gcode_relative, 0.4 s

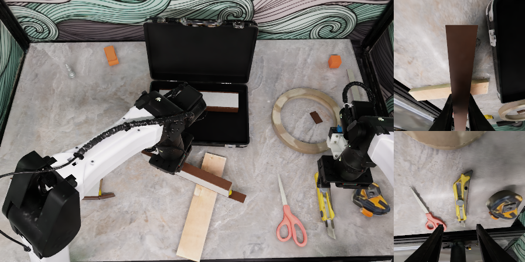R 231 -326 86, -9 -2 -100, -5 -100 2, 55. L 279 56 96, -4 -8 -100, 90 -44 0, 22. Camera -1 7 840, 45 0 -89, 0 -100 0

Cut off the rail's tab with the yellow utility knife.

T1 G91 G1 X0.1 Y-5.8 Z-5.4 A0.1 B0.0 C-0.2 S55.2
T2 G91 G1 X0.0 Y0.0 Z0.0 A0.0 B0.0 C0.0 S0.0
